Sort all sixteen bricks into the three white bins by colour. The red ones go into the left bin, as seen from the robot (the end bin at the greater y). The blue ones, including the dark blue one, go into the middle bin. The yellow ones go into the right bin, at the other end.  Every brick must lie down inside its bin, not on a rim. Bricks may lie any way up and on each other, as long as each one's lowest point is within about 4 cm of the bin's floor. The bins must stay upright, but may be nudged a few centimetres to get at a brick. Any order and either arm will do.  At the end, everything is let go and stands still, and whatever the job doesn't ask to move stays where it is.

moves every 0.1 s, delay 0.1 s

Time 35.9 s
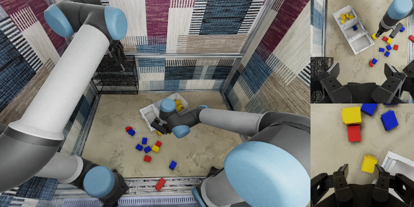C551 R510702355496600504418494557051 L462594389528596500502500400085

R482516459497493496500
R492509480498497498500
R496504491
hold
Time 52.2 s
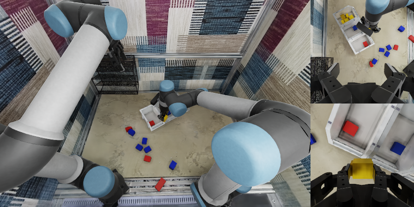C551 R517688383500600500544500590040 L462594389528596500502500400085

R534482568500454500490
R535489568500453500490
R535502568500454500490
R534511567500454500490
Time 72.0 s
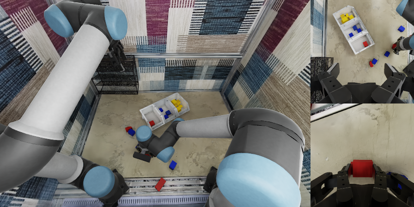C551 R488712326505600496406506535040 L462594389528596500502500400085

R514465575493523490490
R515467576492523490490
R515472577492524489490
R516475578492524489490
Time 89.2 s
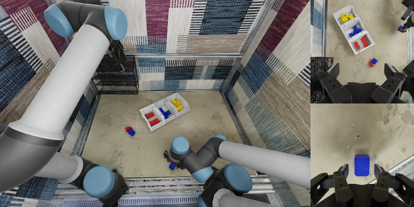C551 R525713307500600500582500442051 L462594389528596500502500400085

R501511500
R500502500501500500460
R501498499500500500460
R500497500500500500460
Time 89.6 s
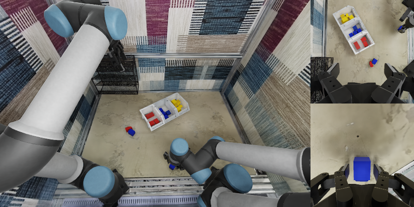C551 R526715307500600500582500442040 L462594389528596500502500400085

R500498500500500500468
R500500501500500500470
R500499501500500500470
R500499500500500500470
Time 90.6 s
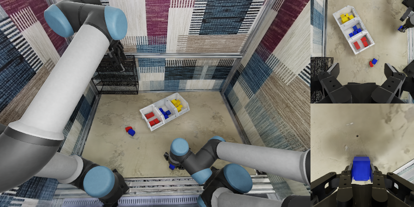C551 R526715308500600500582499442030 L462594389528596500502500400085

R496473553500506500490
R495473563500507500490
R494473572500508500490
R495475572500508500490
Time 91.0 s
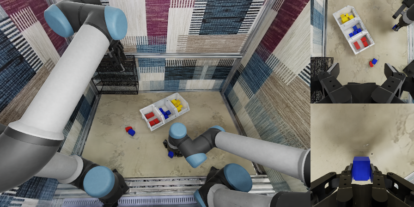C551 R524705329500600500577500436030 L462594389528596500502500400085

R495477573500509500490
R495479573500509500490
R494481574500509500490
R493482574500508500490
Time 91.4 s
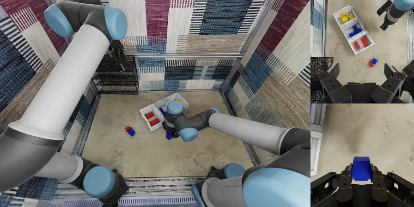C551 R522696355500600500569500428030 L462594389528596500502500400085

R493484574500508500490
R493485575500509500490
R493489575500509500490
R492491575500509500490
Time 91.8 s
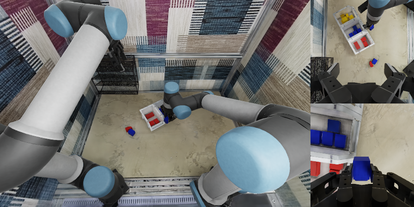C551 R520691379500600500563500422030 L462594389528596500502500400085

R491499572499509500490
R490504570499509500490
R489521549499507500490
R489533531500504500490
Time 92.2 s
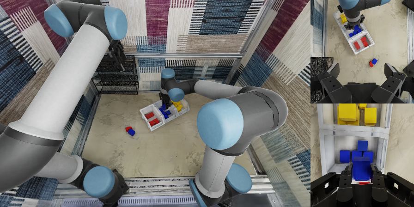C551 R517691404500600500554500416030 L462594389528596500502500400085

R490543508
R490542501
R492533495
R495525496
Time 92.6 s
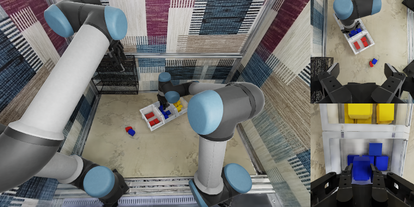C551 R513705409500600500552500414030 L462594389528596500502500400085

R498513497500500500514
R499509498499500500510
R499504498499500500510
R499504498
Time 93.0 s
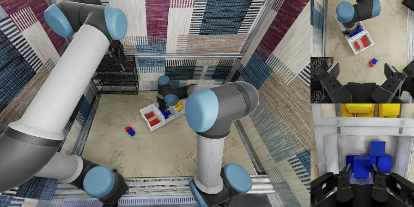C551 R512708408500600500552500414040 L462594389528596500502500400085

R500502499
R500502499
R500502499
R500502499
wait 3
R499481499
R499461499
R483444487501509500500
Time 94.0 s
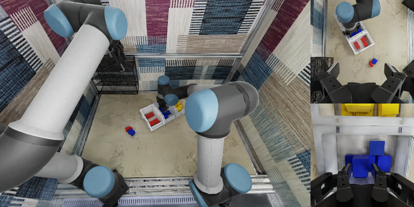C551 R512706408500600499552499414040 L462594389528596500502500400085

R469443475501518500500
R449460459501529500508
R442476453500532500508
R436497448500535500507
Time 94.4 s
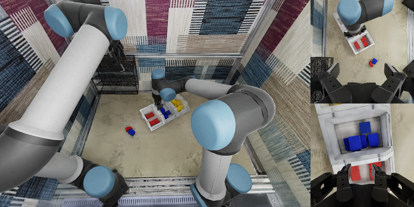C551 R500690398500600499530499405044 L462594389528596500502500400085

R436503448501535500500
R437512449501535500500
R438517450501534500500
R441524452500533500500
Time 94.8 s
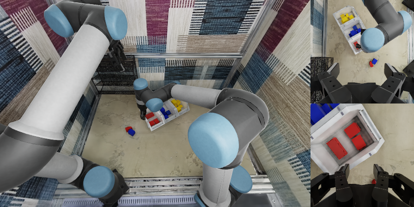C551 R475693377500600500481500402048 L462594389528596500502500400085

R442528454500532500500
R456529465500524500500
R469528476500517500500
R486516490501507500500
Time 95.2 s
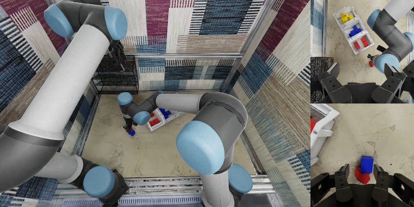C551 R458703363500600499451500413048 L462594389528596500502500400085

R493507496500503500500
R498498501
hold
R500498501
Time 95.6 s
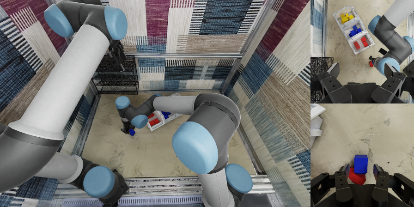C551 R457706362501600499449500414048 L462594389528596500502500400085

R500498501
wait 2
R500510501
R500521501501501500500
R500528501
R501527500
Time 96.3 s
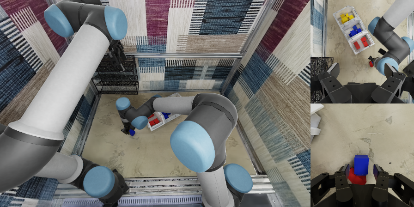C551 R456710363500600500448500414048 L462594389528596500502500400085

R501519499
R502514498
R501504498499500500460
R501501498499500500460
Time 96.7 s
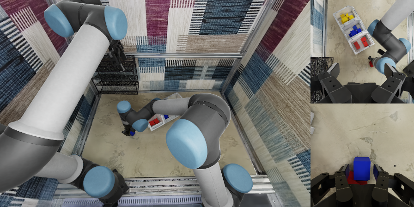C551 R456715363500600500448500414044 L462594389528596500502500400085

R501499499499500500460
R501500499500501500470
R501500500500501500470
R501500500500500500470
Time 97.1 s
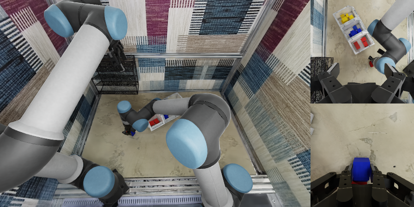C551 R457715363500600500448500415030 L462594389528596500502500400085

hold
hold
hold
hold
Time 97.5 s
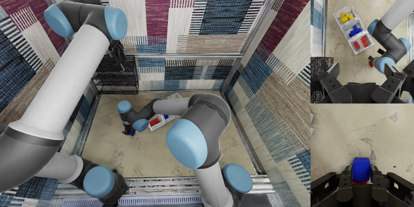C551 R457715363500600500448500415030 L462594389528596500502500400085

R500483499
R500465500
R512445507500495500490
R523439514500489500490
R541444525500481500490
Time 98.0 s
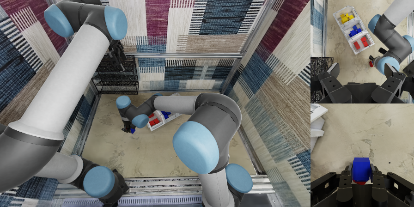C551 R459702364500600500451500413030 L462594389528596500502500400085

R549453530500476500490
R559467535500472500490
R561473536501471500490
R565484538500470500490
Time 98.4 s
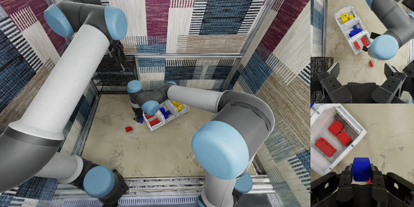C551 R480685376500600500483500401030 L462594389528596500502500400085

R565488538500470500490
R567496538500469500490
R566500537500469500490
R564511537500469500490
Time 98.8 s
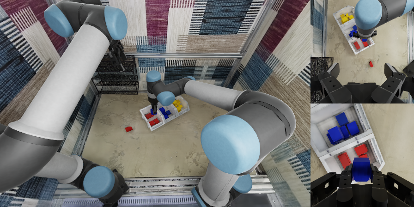C551 R503682389500600500521500402030 L462594389528596500502500400085

R561519535500469500490
R542535524500477500490
R524546513500484500490
R504550502499494500490
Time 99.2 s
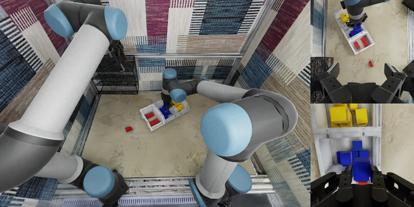C551 R519690399500600500548500412030 L462594389528596500502500400085

R498546497
R494534496
R495526496
R497514498500500500514
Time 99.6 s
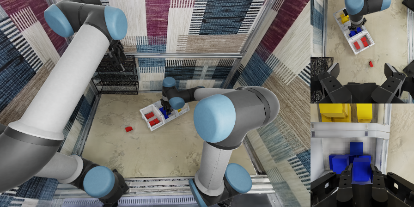C551 R519704399500600500551500414030 L462594389528596500502500400085

R499510498500500500510
R499505498500499500510
R499504498
R500503498
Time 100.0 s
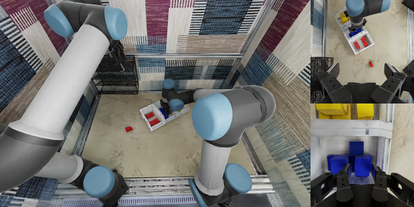C551 R519707398500600501552501414040 L462594389528596500502500400085

R500502499
R500502499
hold
hold
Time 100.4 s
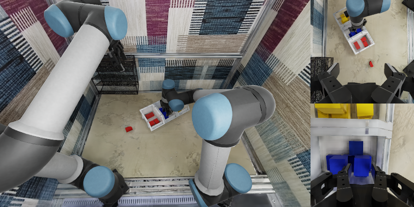C551 R519707398500600500552500414040 L462594389528596500502500400085

hold
R497482499
R494463498
R472452489500501500500
R453455482500502500500
R432472473500503500500
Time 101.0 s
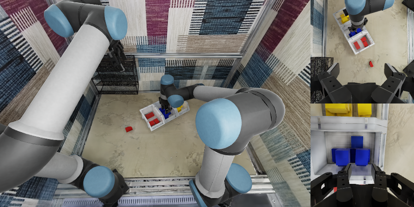C551 R511694394500600499551499414040 L462594389528596500502500400085

R428485472
R424502470501502500500
R425507471501502500500
R426514470500503500500
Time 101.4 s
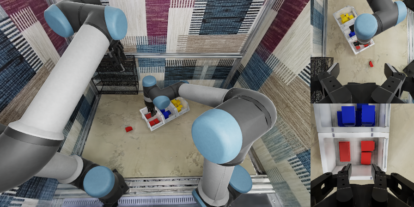C551 R485693384500600500549500413040 L462594389528596500502500400085

R427516471
R428521472500503500500
R430524473
R445523479
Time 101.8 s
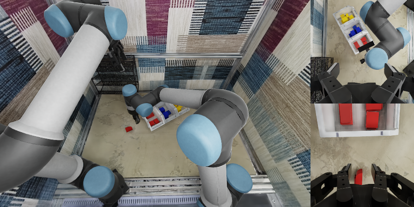C551 R459700374500600500546500411040 L462594389528596500502500400085

R459520484500501500500
R480511493
R490504497
hold
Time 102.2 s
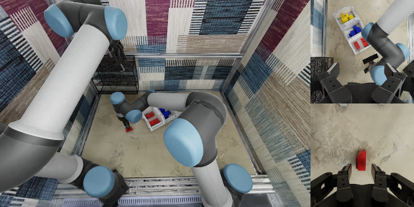C551 R449705370500600499545499411040 L462594389528596500502500400085

R499499501
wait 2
R500510501
R500521501
R500528501
R501527500
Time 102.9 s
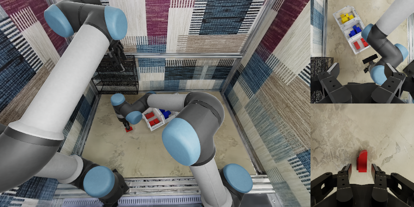C551 R448709370500600500545500411040 L462594389528596500502500400085

R501519500
R502512499
R501503500500501500460
R501499500500501500460
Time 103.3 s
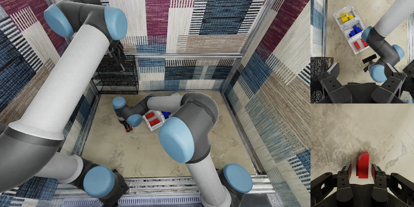C551 R448715370500600500545500411037 L462594389528596500502500400085

R501498500500500500463
R501498500500500500478
R501498500500500500478
R501498500500500500478
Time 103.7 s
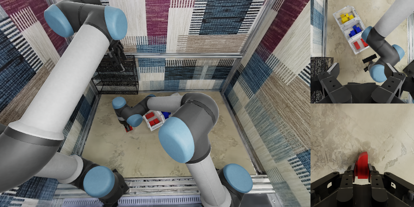C551 R448715370500600500545500411022 L462594389528596500502500400085

hold
hold
hold
hold
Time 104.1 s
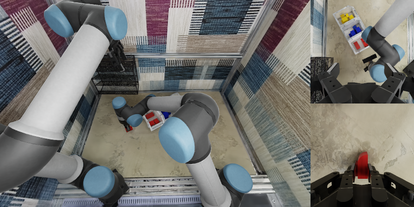C551 R448715370500600500545500411022 L462594389528596500502500400085

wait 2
R502483501
R504466502
R519450511
R533447519501498500490
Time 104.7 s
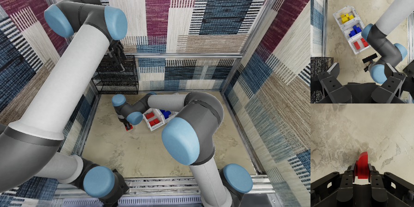C551 R450707370500600499545499411022 L462594389528596500502500400085

R550453528
R556462530500496500490
R563476533500497500490
R564483534500496500490
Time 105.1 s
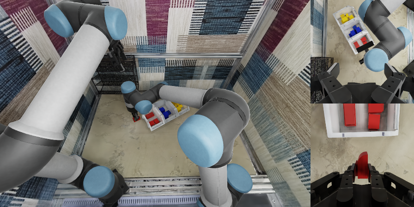C551 R470691381500600500548500413022 L462594389528596500502500400085

R560498531
R554508529500497500490
R534529518
R518541510
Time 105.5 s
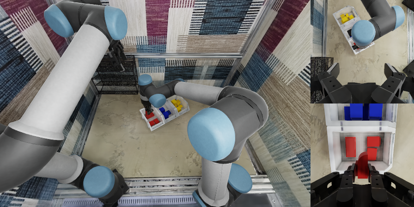C551 R489692391500600500551500414022 L462594389528596500502500400085

R503548501
R502544500
R500534500
R500525500
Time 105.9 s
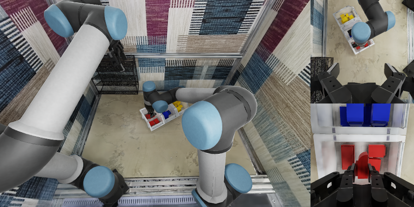C551 R490706391500600500551500414022 L462594389528596500502500400085

R500514500499500500514
R500509499499500500510
R500505499500500500510
R500504499
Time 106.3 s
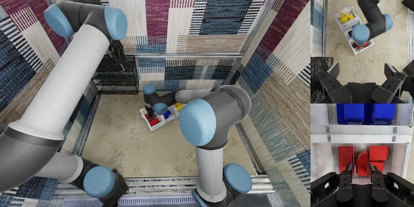C551 R490710392500600500551500414032 L462594389528596500502500400085

R500503499
R500502499
R500502499
hold
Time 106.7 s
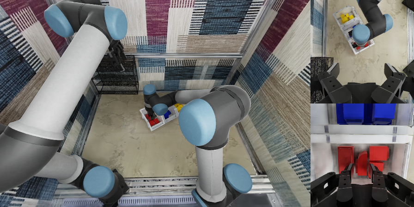C551 R490711391500600500551500414032 L462594389528596500502500400085

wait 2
R504484496
R508467491
R521451477500500500540
R532448466500500500540
R543454456500500500540
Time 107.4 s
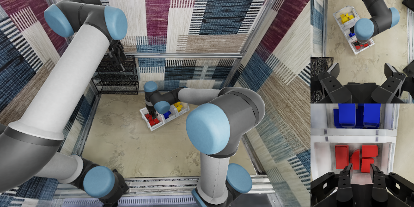C551 R496698384500600500551500414047 L462594389528596500502500400085

R545461454500500500538
R539476461500500500525
R531483469500500500513
R516493485
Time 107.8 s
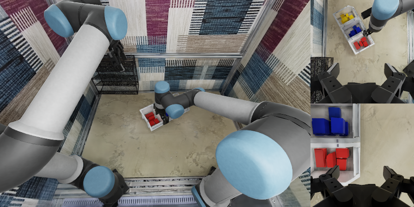C551 R510687370500600500551499414085 L462594389528596500502500400085

R508495493
hold
hold
hold
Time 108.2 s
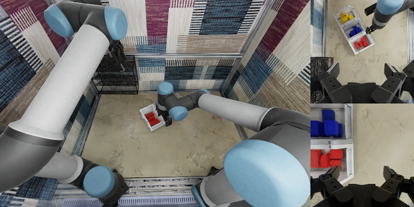C551 R512687368500600499551499414085 L462594389528596500502500400085

hold
hold
hold
hold
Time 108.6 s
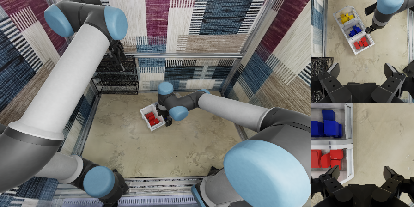C551 R512686368500600500551499414085 L462594389528596500502500400085

hold
hold
hold
hold
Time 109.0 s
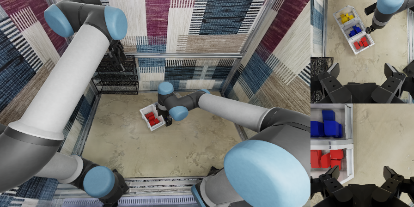C551 R512686368500600500551499414085 L462594389528596500502500400085

hold
hold
hold
hold
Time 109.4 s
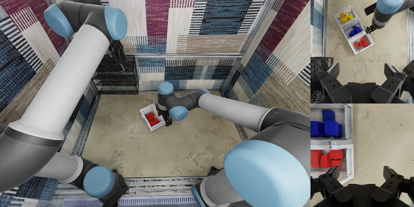C551 R512686368500600500551500414085 L462594389528596500502500400085

done
